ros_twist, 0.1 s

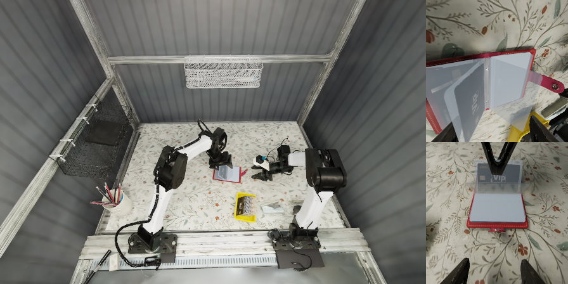R 323 -181 45, 13 83 -54, 99 -16 -2, 51. L 347 -24 63, -14 -42 -89, -9 -89 44, 72. Camera -148 42 876, 64 -1 -77, -2 -100 -1

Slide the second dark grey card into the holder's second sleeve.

right_twist: {linear: {x: 0.000, y: 0.000, z: 0.000}, angular: {x: 0.00, y: 0.00, z: 0.00}}
right_gripper: {position: 0.050}
left_twist: {linear: {x: 0.000, y: 0.000, z: 0.000}, angular: {x: -0.01, y: -0.03, z: 0.02}}
left_gripper: {position: 0.072}
